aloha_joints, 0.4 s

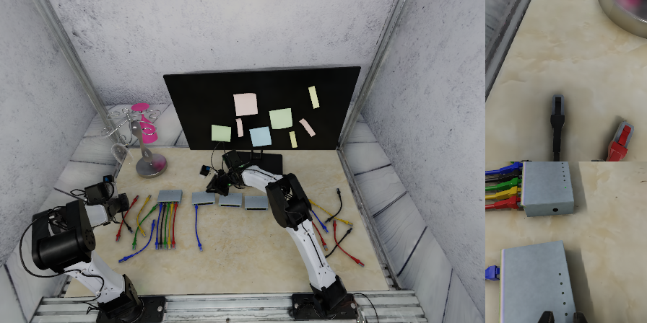R joints 33 140 107 -22 -40 -40, 438 93 54, 6 78 -62, 100 -8 -1, 11. L joints 24 99 42 13 7 7, 391 462 49, 70 19 -68, 24 -97 -1, 34. Camera -146 -47 877, 67 -1 -74, -1 -100 -1
[0.426, 1.731, 0.736, 0.226, 0.125, 0.124, 0.39, 0.570, 2.441, 1.876, -0.382, -0.694, -0.699, 0.13]

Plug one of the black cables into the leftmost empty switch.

[0.447, 1.763, 0.750, 0.241, 0.165, 0.147, 0.40, 0.570, 2.441, 1.876, -0.382, -0.694, -0.699, 0.13]
